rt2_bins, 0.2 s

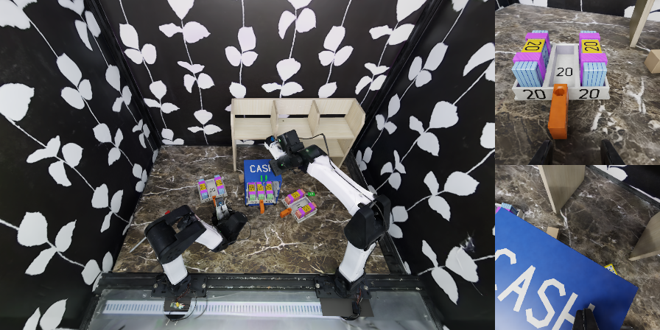R 414 -54 221, 50 34 -80, 57 -82 1, 2. L 305 173 39, 88 28 -38, 30 -95 1, 40. Camera -134 55 883, 64 0 -77, 1 -100 1

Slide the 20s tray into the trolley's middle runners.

0 128 128 128 128 128 128 247 127 132 126 129 128 130 144
